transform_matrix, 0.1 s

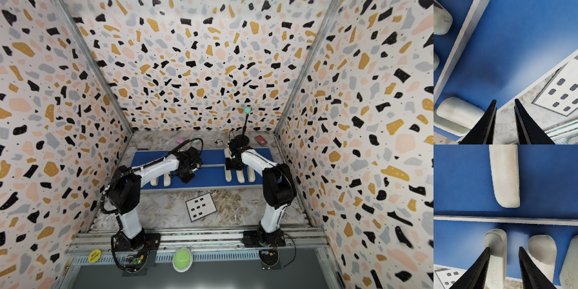R 366 -167 76, 26 15 -96, 3 -99 -14, 45. L 289 99 82, 12 3 -99, -73 -68 -11, 27. Camera -139 -40 873, 66 -4 -75, -3 -100 3
right matrix: 0.966 0.027 0.256 0.366 -0.011 -0.989 0.145 -0.167 0.257 -0.143 -0.956 0.076; gripper: 0.045
left matrix: 0.679 -0.725 0.116 0.289 -0.732 -0.680 0.031 0.099 0.056 -0.106 -0.993 0.082; gripper: 0.027

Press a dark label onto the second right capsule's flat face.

right matrix: 0.968 0.024 0.249 0.365 -0.009 -0.992 0.130 -0.168 0.250 -0.128 -0.960 0.072; gripper: 0.044
left matrix: 0.535 -0.842 0.071 0.210 -0.844 -0.537 -0.013 0.072 0.050 -0.053 -0.997 0.089
